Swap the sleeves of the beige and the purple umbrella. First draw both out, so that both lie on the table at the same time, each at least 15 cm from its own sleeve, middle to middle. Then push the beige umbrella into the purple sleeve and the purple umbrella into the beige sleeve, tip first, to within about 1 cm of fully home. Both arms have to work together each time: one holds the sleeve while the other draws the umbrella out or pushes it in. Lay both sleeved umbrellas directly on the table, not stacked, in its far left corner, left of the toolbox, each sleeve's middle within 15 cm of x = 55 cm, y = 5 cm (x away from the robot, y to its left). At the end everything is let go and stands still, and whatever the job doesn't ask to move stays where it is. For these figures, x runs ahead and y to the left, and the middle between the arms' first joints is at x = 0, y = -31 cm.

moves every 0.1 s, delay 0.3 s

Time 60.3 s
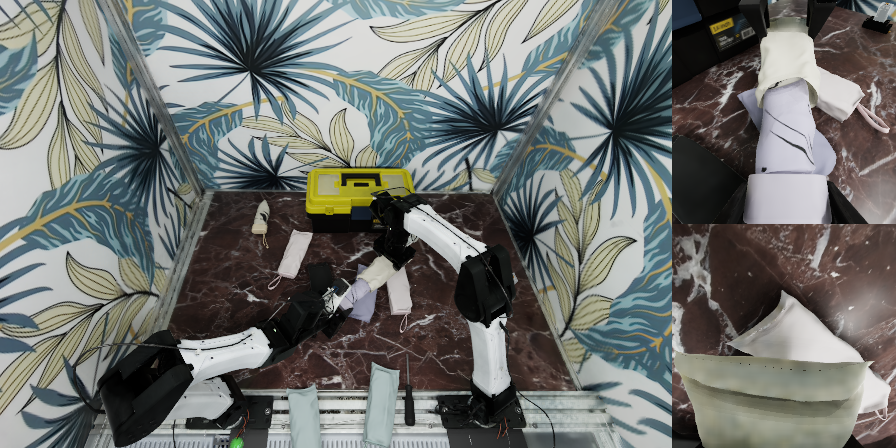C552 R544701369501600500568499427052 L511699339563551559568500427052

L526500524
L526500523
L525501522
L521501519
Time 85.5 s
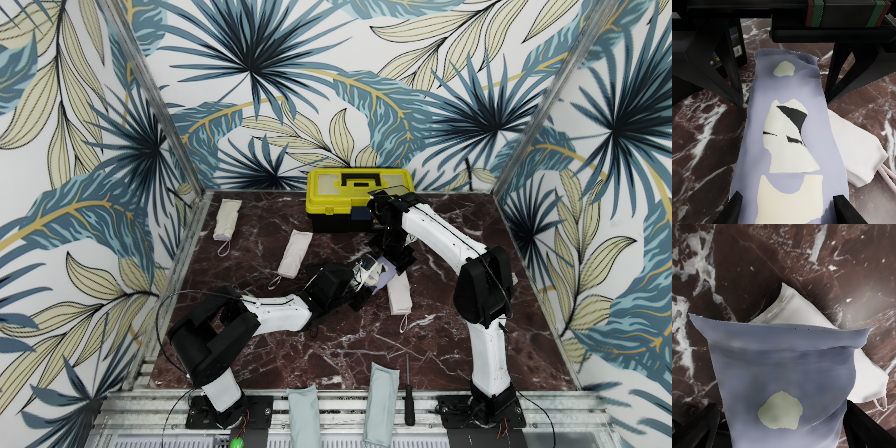C552 R542698368501600500568499426087 L529701355566552554565496424052

R517459504510503498500 L480486496505495495490
R516469505509503497500 L466482494505493494490
R515486506507503496500 L448477492506489494490
R514498508505503495500 L439473494506486494490
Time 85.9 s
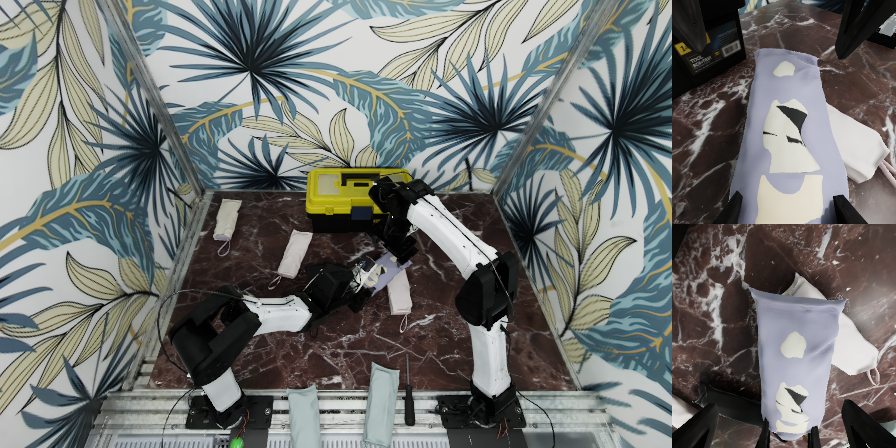C552 R540684369496600506568507427088 L528702354566552554565496424052

R513503510504503494500 L433475496506484494490
R513503511504503494500 L431481499504483496490
R514503511504503494500 L429491503502483498490
R513503512505503495500 L429499504500483500490
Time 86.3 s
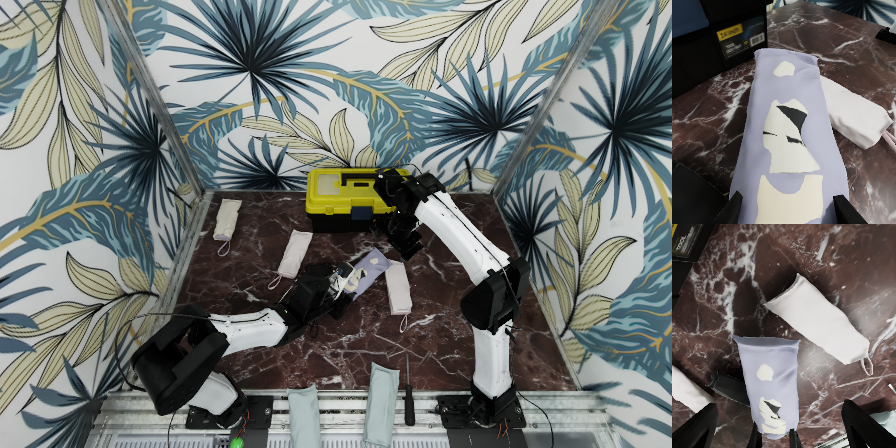C552 R541678367494599509568511427088 L512699350563549561571496430052

R512503512505503495500 L431504509499484501490
R510503510504502495500 L435506511498486501490
R509501508504502497500 L441507518498487501490
R506501506502502498500 L446508522499488501490
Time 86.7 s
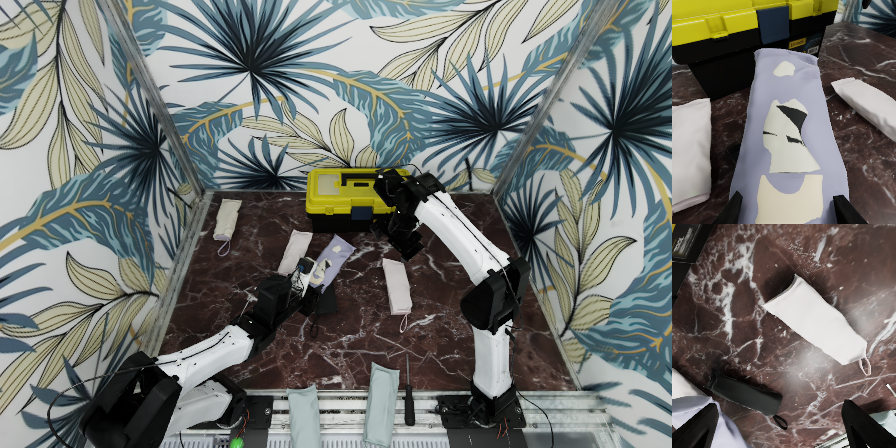C552 R541678367495599509568510427088 L488694353550544574584496446052

R504501503 L453508530500489500490
R501499501 L457506538501490500490
L462498550504490500490
L465486560509490500490
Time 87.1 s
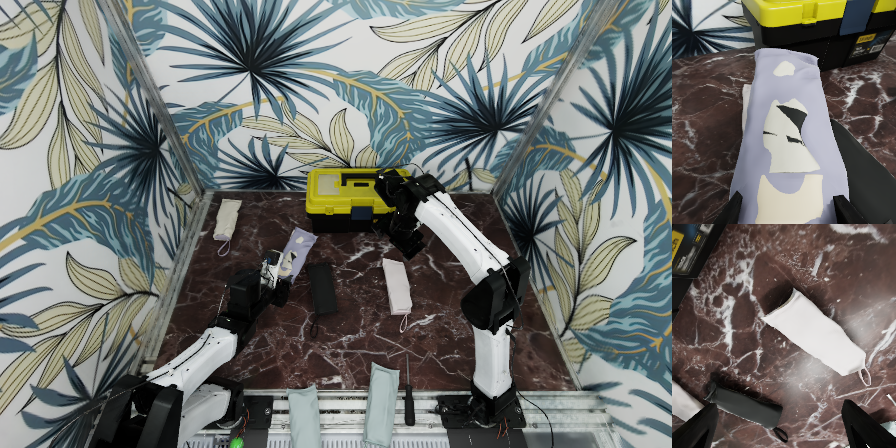C552 R544679369499599512567510427088 L466697360534548581593496464052

L469482568512490500490
L470484570511489500490
L472489570510489500490
L472491570509488500490
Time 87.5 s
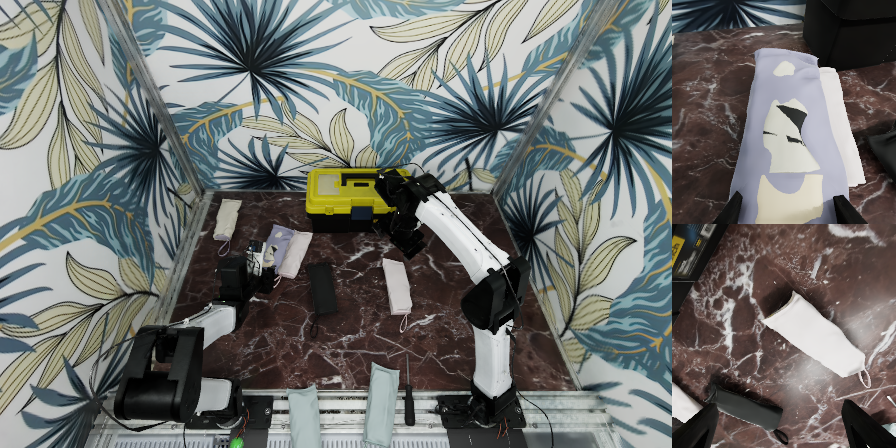C552 R544679370500599513567510426088 L452705373522554581597495477052

L473493570508487500490
L475495570507486500490
L478500563506487500490
L479506556505487500490
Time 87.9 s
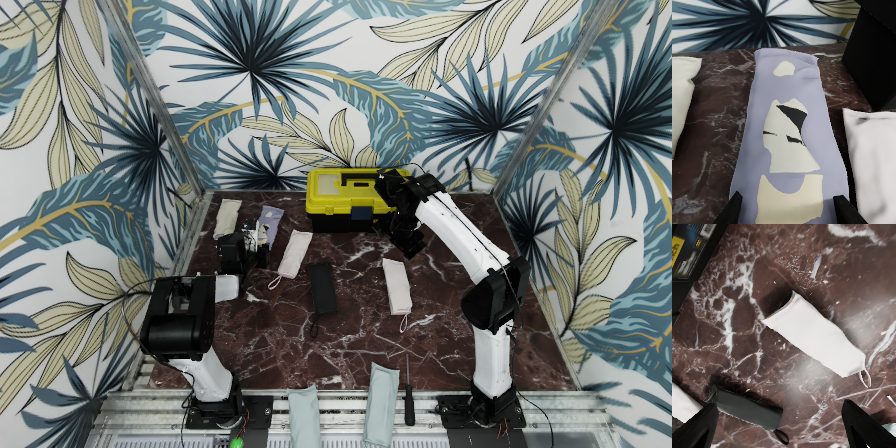C552 R544679370500599513567510426088 L444706394514551585599496486052

L483517537503490500490
L487524523501492500490
L491523512500494500490
L493518509501495500490
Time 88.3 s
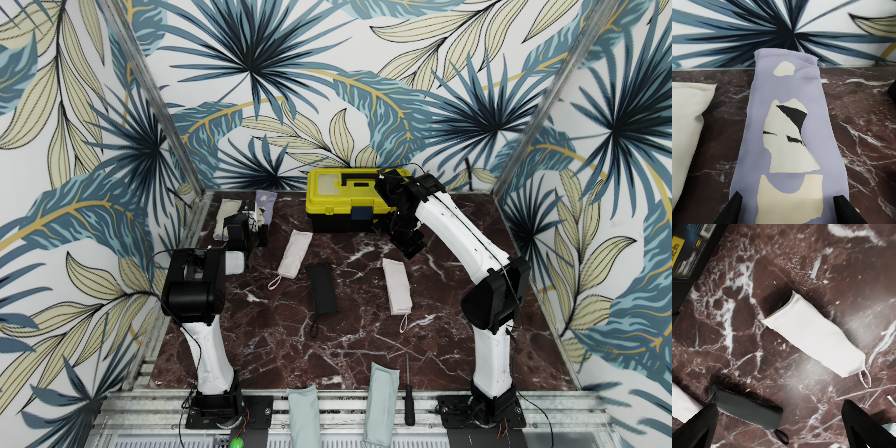C552 R544679370500599513567510426088 L439710414505549587600497496052

L494506510503496500490
L494506508501496500490
L495505505500497500490
L495504504500497499490
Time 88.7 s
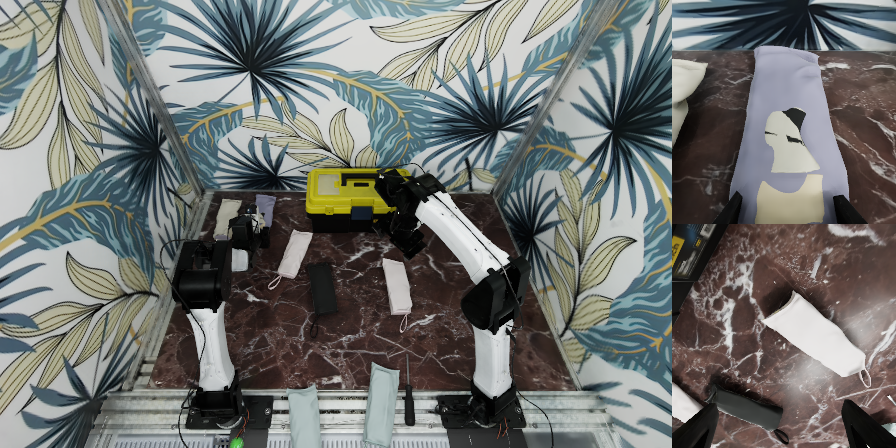C552 R544679370499599513567510426088 L438719417503551586600497499052

L495503501500497499528
L495501500500497499528
L495490495500497500524
L496483488498497500500
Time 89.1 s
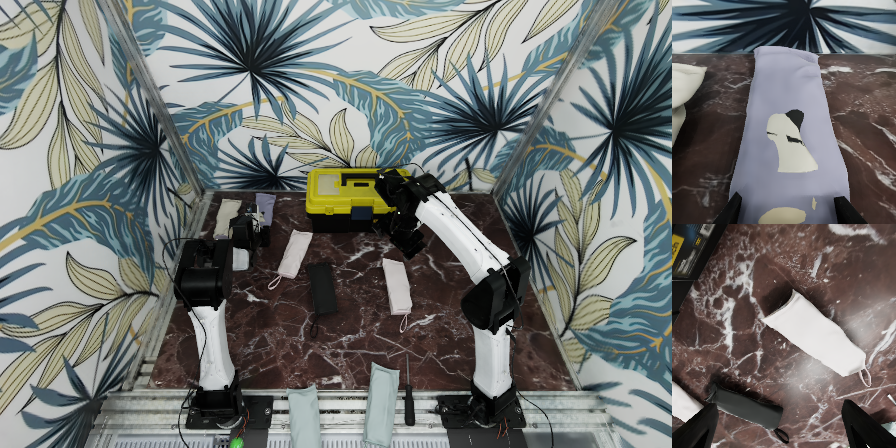C552 R544679370499599512567510426088 L438720418502550586600497499052

L496468479498497500500
L497455471497497499500
L497452467496497499500
L497458466494497499500
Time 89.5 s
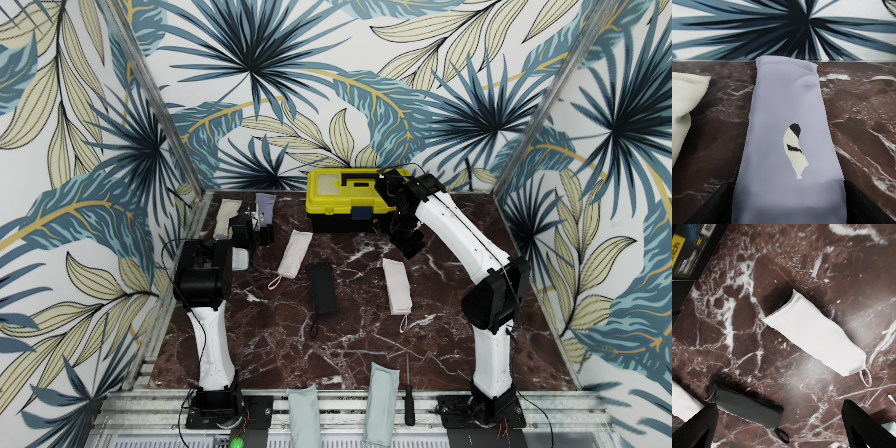C552 R544678370499599513567510426088 L438716419502548588600497499078

L496479468492497499500
L496496470490497499500
L496514476488497499500
L496521481488497499500
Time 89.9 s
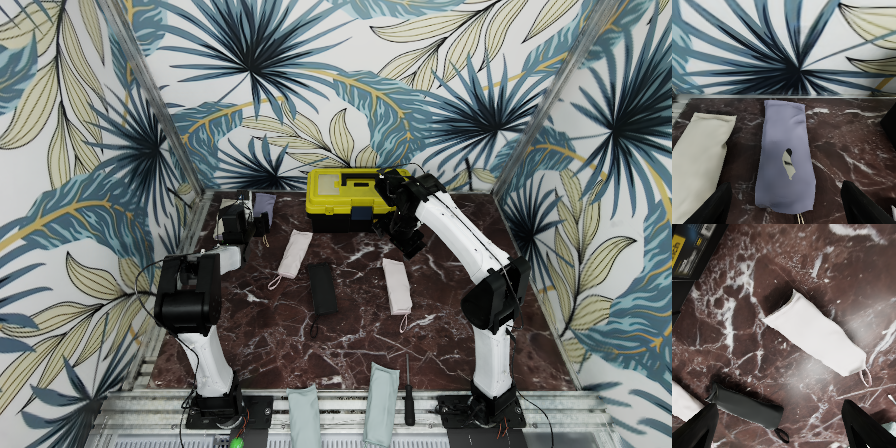C552 R544678370499599513567510426088 L438696414502542591600497499078

L496520485490497499500
L496516486492497499500
L496514488493497499500
L496513488494497499500
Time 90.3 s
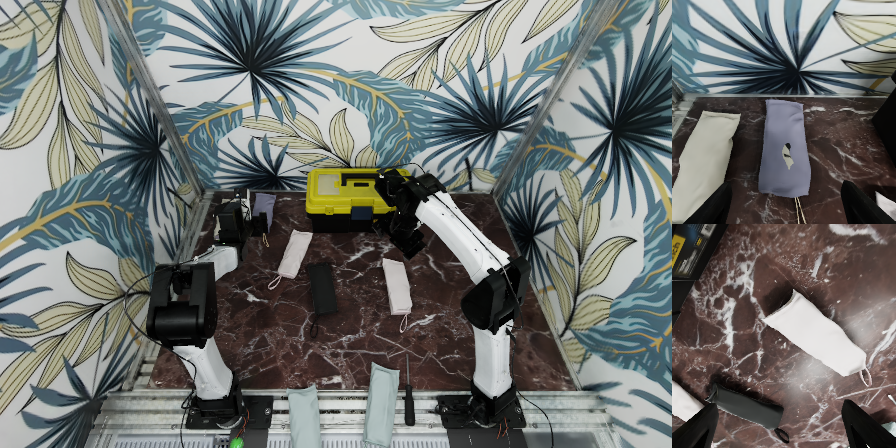C552 R544678370499599513567510426088 L438691410502545589600497499078

L496511490495497500500
L497506493497498500500
L498501497
L499498499
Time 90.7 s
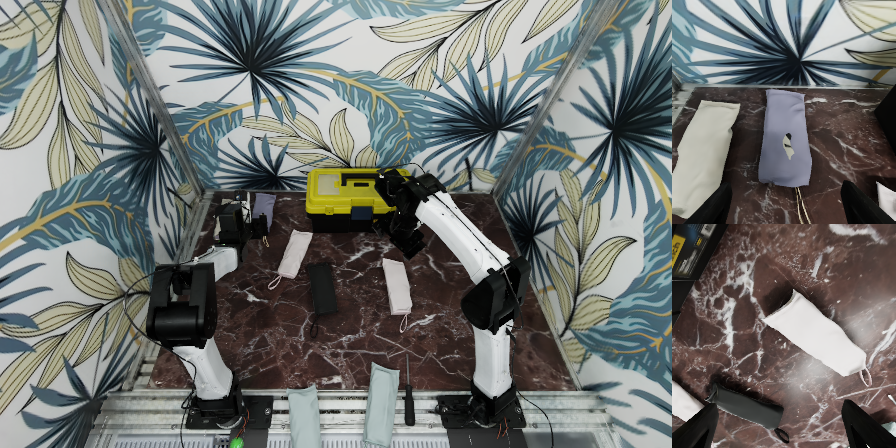C552 R544678370499599513567510426088 L438694408502549587600497500078

hold
hold
hold
hold
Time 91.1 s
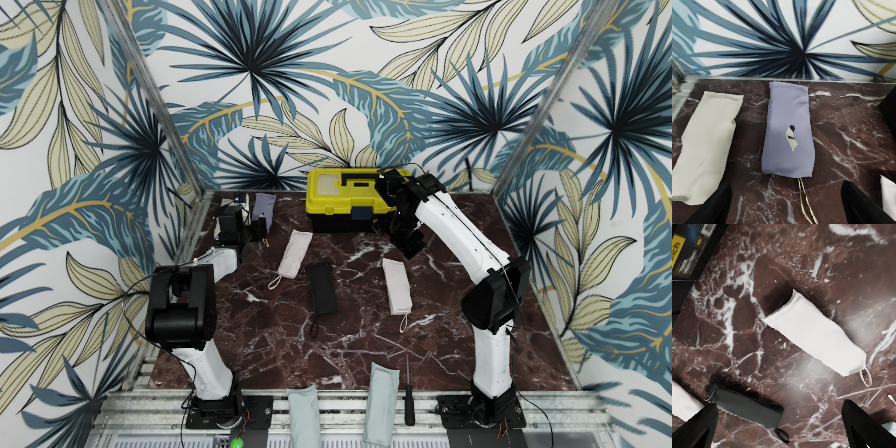C552 R544678370499599513567510426088 L437695407500550586600497502078

hold
hold
hold
hold
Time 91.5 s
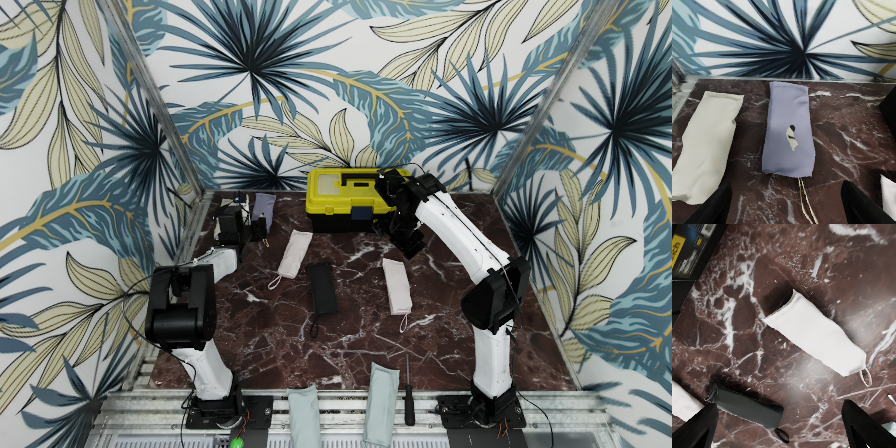C552 R544678370499599513567510426088 L437695406500550586600497502078

hold
hold
hold
hold
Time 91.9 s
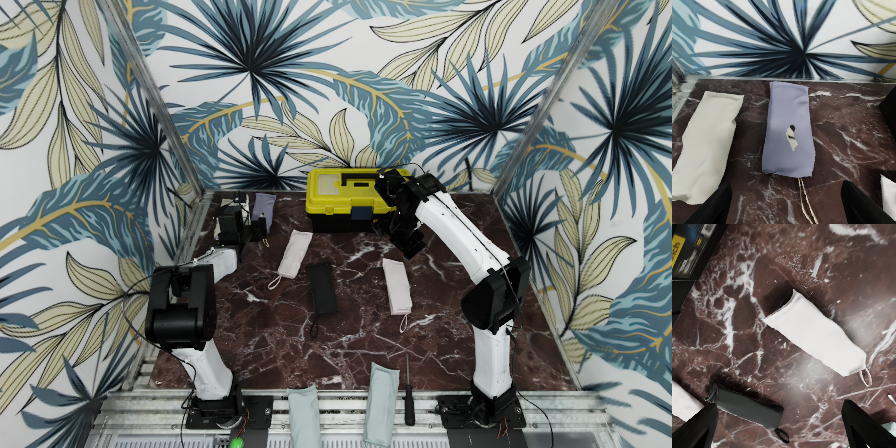C552 R544678370499599513567510426088 L437695406500550586600497502078

hold
hold
hold
hold
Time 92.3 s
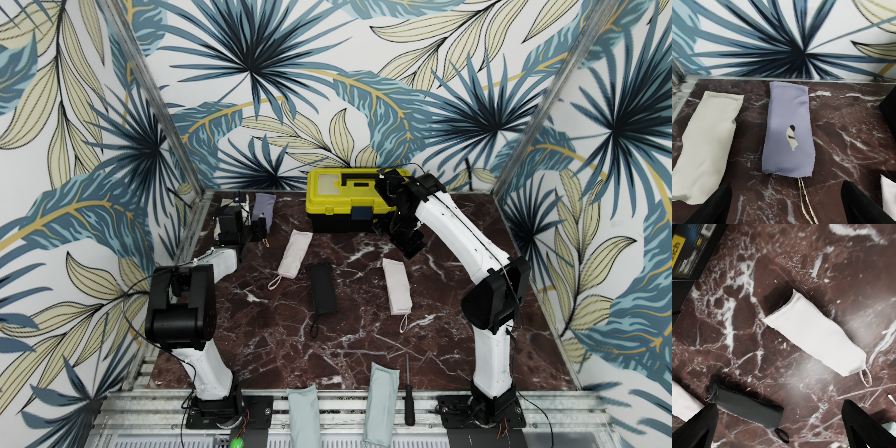C552 R544678370499599513567510426088 L437695406500550586600497502078

done
